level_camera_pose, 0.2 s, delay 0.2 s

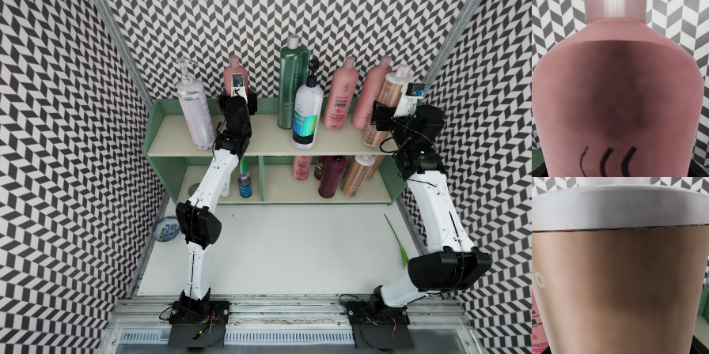R 378 391 605, 1 -4 100, 100 1 -1, 73. L -106 402 712, -16 -16 97, 98 4 17, 79. Camera 899, -1 78 63, 100 1 0
R594598401501496600600501499073 L474601428484484597598504517079

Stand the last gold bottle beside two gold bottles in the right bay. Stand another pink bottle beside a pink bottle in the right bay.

R594592399501489599600501499033 L473596426483479596598500517039
